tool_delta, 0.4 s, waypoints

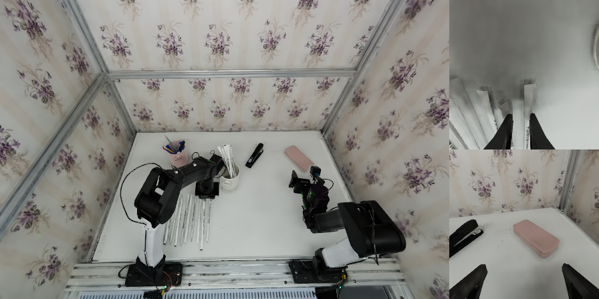R 356 759 497, 12 17 98, 99 4 -12, 84. L -76 857 427, 0 100 -5, 100 0 1, 18. Camera 877, 0 76 65, 100 0 0

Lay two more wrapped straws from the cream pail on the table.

R500500500 L515504443485512509499
